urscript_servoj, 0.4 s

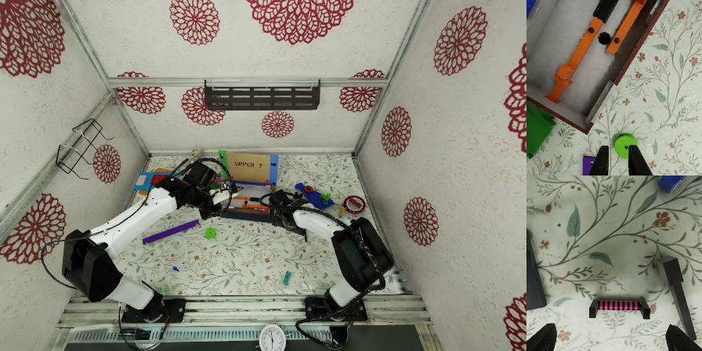R joints 32 93 55 -40 15 52, 296 -174 58, 36 -11 -93, -36 -93 -3, 81. L joints -30 89 76 -53 9 35, 300 99 176, 28 -33 -90, -91 -40 -13, 15. Camera -130 -64 879, 64 0 -77, -1 -100 0
servoj([0.5522, 1.6185, 0.9595, -0.6961, 0.2673, 0.9069]) # right
rq_move(35) # right
servoj([-0.5284, 1.5480, 1.3199, -0.9303, 0.1622, 0.6071]) # left
rq_move(215) # left

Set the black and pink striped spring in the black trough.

servoj([0.5326, 1.6867, 0.9188, -0.6161, 0.2591, 0.8758]) # right
rq_move(32) # right
rq_move(216) # left
